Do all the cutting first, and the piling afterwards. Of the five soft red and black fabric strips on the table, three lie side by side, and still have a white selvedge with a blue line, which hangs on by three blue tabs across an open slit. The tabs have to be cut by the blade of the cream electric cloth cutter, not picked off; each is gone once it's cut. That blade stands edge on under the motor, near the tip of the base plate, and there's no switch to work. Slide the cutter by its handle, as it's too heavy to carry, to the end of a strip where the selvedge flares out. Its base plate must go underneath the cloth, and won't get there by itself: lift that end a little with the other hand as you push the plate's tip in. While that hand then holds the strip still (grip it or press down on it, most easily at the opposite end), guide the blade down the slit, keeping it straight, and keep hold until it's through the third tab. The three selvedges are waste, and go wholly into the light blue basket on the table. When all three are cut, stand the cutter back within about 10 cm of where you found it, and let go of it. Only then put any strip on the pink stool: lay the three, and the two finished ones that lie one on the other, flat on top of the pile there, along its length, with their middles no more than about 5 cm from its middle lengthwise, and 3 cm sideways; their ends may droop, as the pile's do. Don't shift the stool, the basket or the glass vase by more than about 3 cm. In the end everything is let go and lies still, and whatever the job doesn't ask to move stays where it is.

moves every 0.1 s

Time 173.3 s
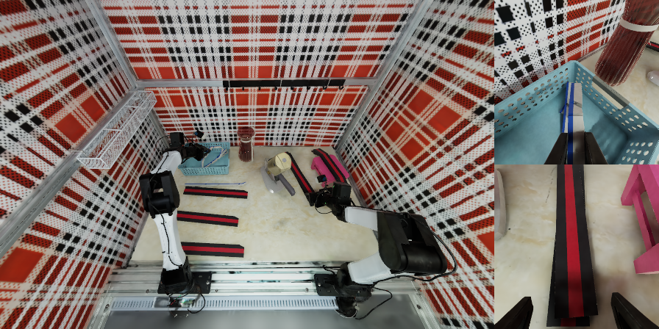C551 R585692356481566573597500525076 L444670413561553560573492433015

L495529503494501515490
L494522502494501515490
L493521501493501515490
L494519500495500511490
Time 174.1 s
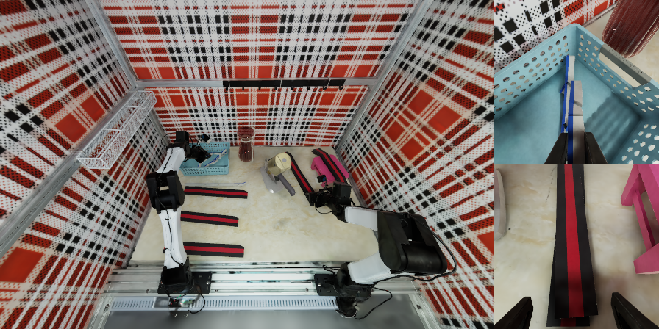C551 R585692356481566573597500525076 L443678412551570550573497431015

L494521499494499508490
L493521499494499507490
L493522499494499507490
L494520499495499506490
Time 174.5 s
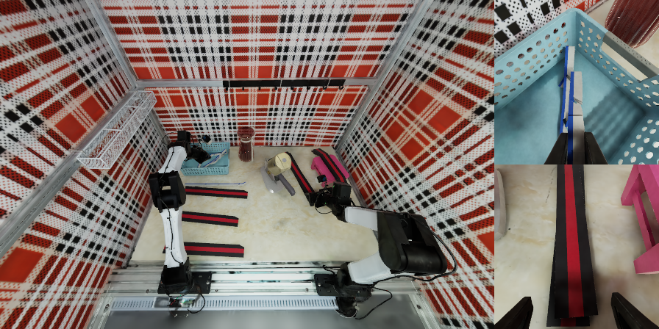C551 R585692356481566573597500525076 L442681411547575547573497432015

L495517500496499505490
L495513501498499504490
L496511502
L497510503
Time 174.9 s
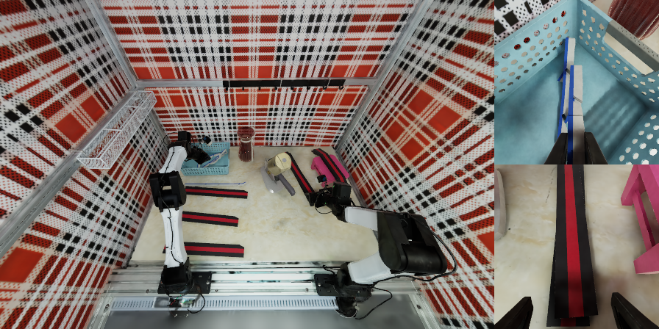C551 R585692356481566573597500525076 L441682410545577545573497432015

L498509503
L498509503
L498506503
L499503503
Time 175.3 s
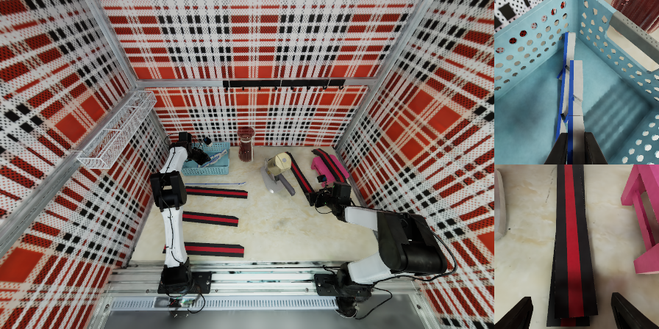C551 R585692356481566573597500525076 L441685410544578544573497432015

L499501503
L499499503
L500498502
L500497502
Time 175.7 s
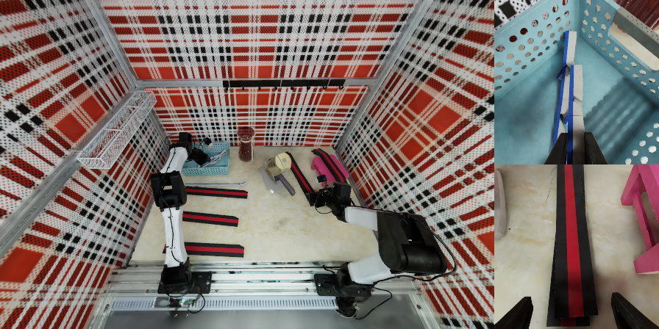C551 R585692356481566573597500525076 L441685411543578545574498432015

L501497501
L500497501
L501497501
L500497501
L501497501
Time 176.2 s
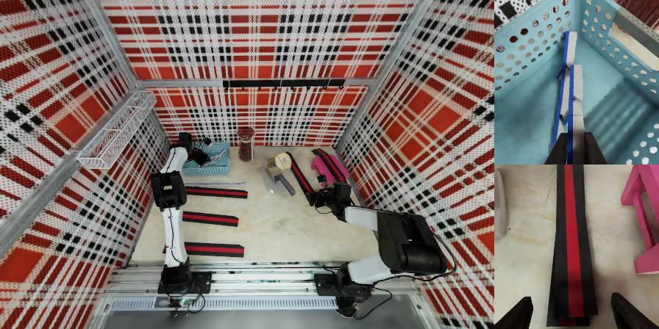C551 R585692356481566573597500525076 L441685411543578545574498432015

L501497501
L501497501
L500497500
L500497500
L501498500
L501498500
L501498500
L500498500
L500498500500501499524
L501498500500501499524
L501498500500501499520
L502498500
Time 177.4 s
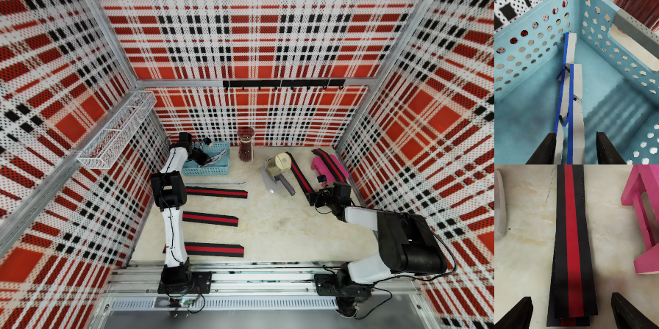C551 R585692356481566573597500525076 L441685411544578545573498432037

L501498500
hold
hold
L500502499
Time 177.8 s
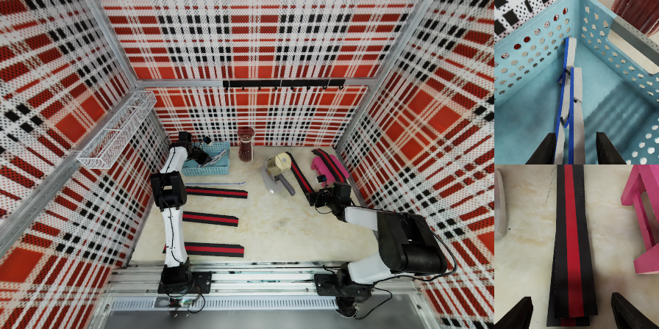C551 R585692356481566573597500525076 L441684411544577546573499432037

L499486494
L497468489
L496457475
L496451462
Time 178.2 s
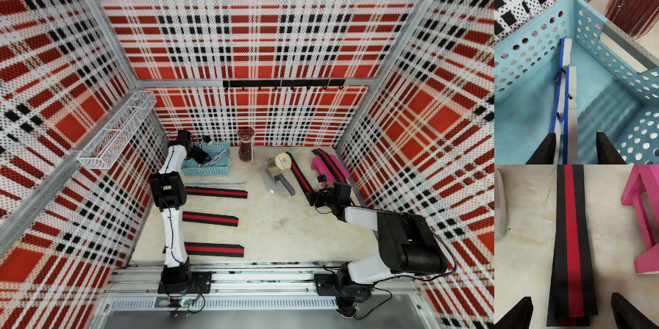C551 R585692356481566573597500525076 L441680407545579542572496431037

L495457451
L495463452504500501500
L496475456506500501500
L497485474506501501500
